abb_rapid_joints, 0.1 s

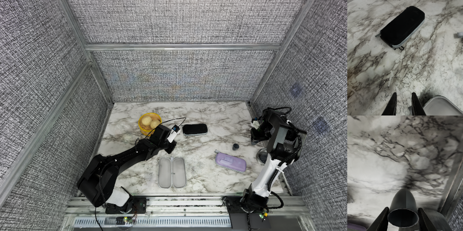R joints -24 120 92 -62 0 -23, 357 -464 56, -3 0 -100, -1 -100 0, 38. L joints -35 84 47 -8 7 7, 309 62 125, 50 -50 -71, -71 -70 0, 20. Camera -125 60 905, 63 0 -77, 0 -100 -1
T_ROB_R: MoveAbsJ [-24.3,120.4,91.5,-62.3,0.5,-23.5], vmax, fine, tool0;
T_ROB_R: g_MoveTo 38.0;
T_ROB_L: MoveAbsJ [-35.2,84.2,47.1,-8.3,6.9,7.2], vmax, fine, tool0;
T_ROB_L: g_MoveTo 19.6;

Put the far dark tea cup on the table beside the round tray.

T_ROB_R: MoveAbsJ [-23.9,121.0,90.7,-59.9,0.3,-22.6], vmax, fine, tool0;
T_ROB_R: g_MoveTo 34.8;
T_ROB_L: g_MoveTo 19.8;
